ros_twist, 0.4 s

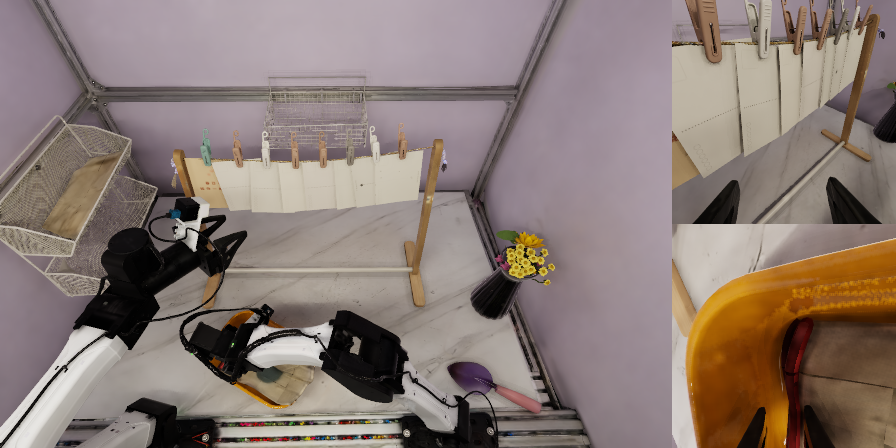R 197 185 37, 45 29 -84, -44 -75 -49, 25. L 313 146 350, 75 -65 -14, -66 -75 1, 60. Camera -119 -52 888, 63 -2 -77, -2 -100 1

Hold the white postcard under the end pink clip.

right_twist: {linear: {x: -0.035, y: -0.086, z: 0.174}, angular: {x: 0.41, y: 0.09, z: 0.30}}
right_gripper: {position: 0.030}
left_twist: {linear: {x: 0.000, y: 0.000, z: 0.000}, angular: {x: 0.00, y: 0.00, z: 0.00}}
left_gripper: {position: 0.060}
